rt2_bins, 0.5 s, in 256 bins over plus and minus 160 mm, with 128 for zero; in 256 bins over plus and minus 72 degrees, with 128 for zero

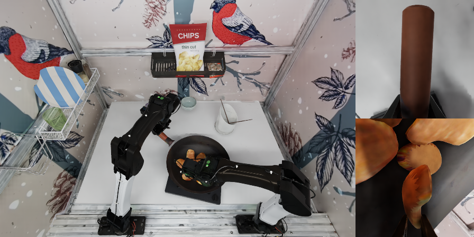R 228 -108 127, 63 -30 -72, 78 25 57, 16. L 391 162 182, 19 29 -94, 80 -60 -2, 31. Camera -119 51 884, 64 0 -77, -1 -100 -1

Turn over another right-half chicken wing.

0 118 124 120 128 128 128 221 128 128 128 128 128 128 185
